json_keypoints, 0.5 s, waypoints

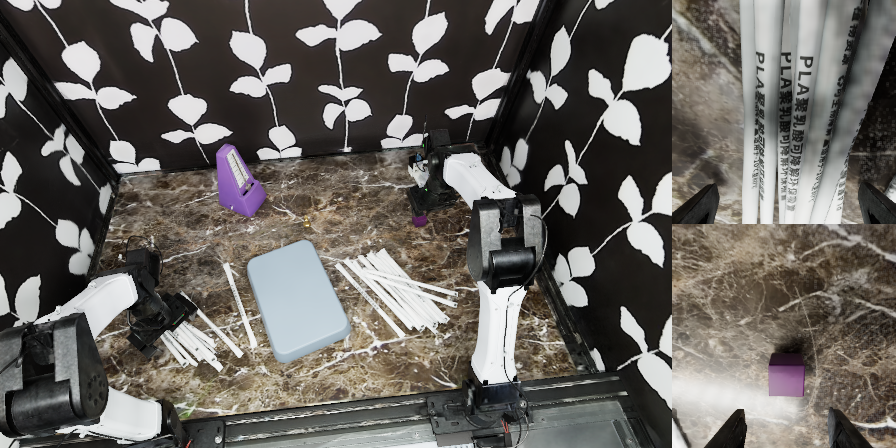R 463 -291 72, 23 5 -97, 20 -98 -1, 53. L 225 331 19, -3 -1 -100, 75 -67 -2, 90. Camera -117 -30 879, 57 -3 -82, -10 -99 -3
{"right": {"points": [436.4, -297.2, 189.3, 456.3, -255.6, 72.7, 470.5, -326.8, 72.3]}, "left": {"points": [228.1, 332.2, 139.4, 265.6, 294.8, 18.5, 183.5, 368.1, 20.4]}}

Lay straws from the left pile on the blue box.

{"right": {"points": [436.8, -297.3, 189.4, 457.1, -256.1, 72.8, 471.2, -327.0, 72.6]}, "left": {"points": [226.5, 333.5, 130.3, 268.4, 296.5, 10.4, 184.1, 369.0, 10.2]}}
